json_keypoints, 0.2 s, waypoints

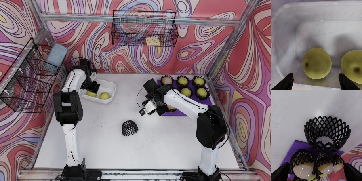R 384 -87 115, 39 -8 -92, 77 58 28, 95. L 504 340 92, 25 5 -97, -25 -96 -11, 80. Camera -121 54 886, 62 -2 -78, 1 -100 3
{"right": {"points": [337.1, -77.0, 224.5, 340.4, -120.0, 98.7, 428.4, -53.7, 130.7]}, "left": {"points": [473.7, 334.4, 207.8, 491.7, 291.9, 86.3, 516.2, 387.8, 97.2]}}

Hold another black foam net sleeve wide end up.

{"right": {"points": [353.3, -61.9, 209.9, 357.8, -104.0, 83.7, 445.5, -37.1, 117.1]}, "left": {"points": [476.1, 336.3, 206.3, 497.7, 295.0, 84.9, 514.4, 393.3, 95.9]}}
